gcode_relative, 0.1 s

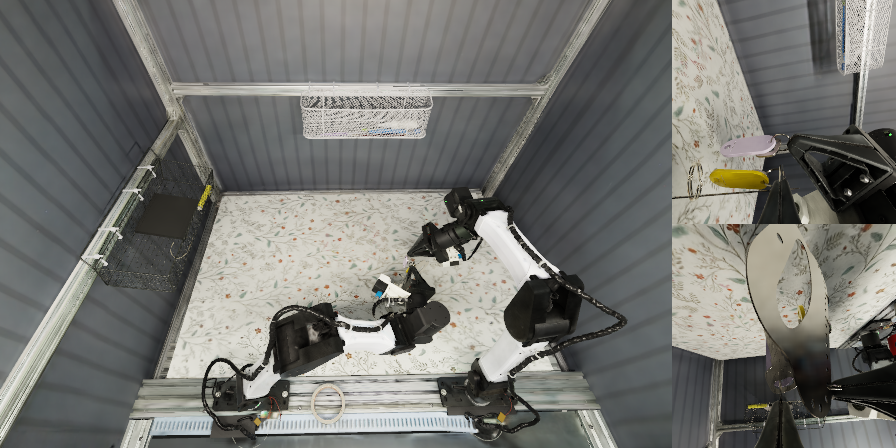R 321 -147 202, -1 69 -72, -99 8 10, 1. L 275 -143 186, 99 -10 -7, 5 -21 98, 2. Camera -104 78 900, 61 -1 -79, -2 -100 0

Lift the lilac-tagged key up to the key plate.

T1 G91 G1 X0.0 Y0.0 Z0.0 A0.0 B0.0 C0.0 S0.0
T2 G91 G1 X1.9 Y0.2 Z-0.1 A-0.3 B-1.3 C0.0 S0.0
